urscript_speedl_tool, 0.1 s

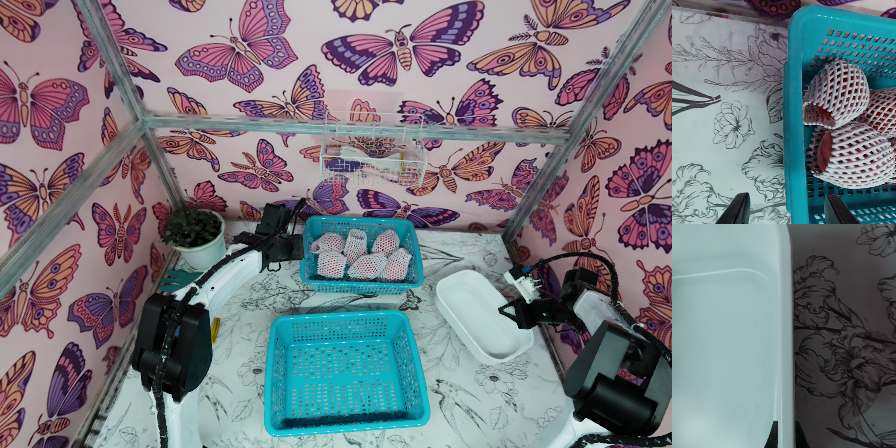R 473 783 423, -41 80 44, 88 21 43, 4. L -101 713 567, 22 76 61, 97 -24 -4, 43. Camera 870, 2 73 68, 100 -3 0

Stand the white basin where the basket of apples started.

speedl(in_tool([0.103, 0.070, 0.073, -0.33, 0.12, 0.48]), a=5) # right
rq_move(255) # right
speedl(in_tool([0.000, 0.000, 0.000, 0.00, 0.00, 0.00]), a=5) # left
rq_move(136) # left
